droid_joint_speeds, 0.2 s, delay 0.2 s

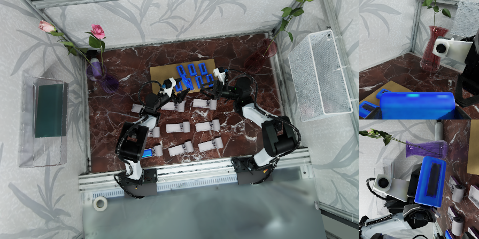R joints 12 106 50 45 -63 77, 389 -70 186, 26 96 -9, 3 -10 -99, 74. L joints -22 118 52 68 39 -12, 426 16 168, 47 -88 2, -86 -46 20, 68. Camera 108 72 1103, 16 -2 -99, -11 -99 0

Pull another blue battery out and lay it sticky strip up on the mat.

[0.11, -0.12, -0.05, -0.04, 0.28, 0.42, 0.21, 0.00, 0.01, -0.02, 0.02, -0.02, -0.01, 0.41]
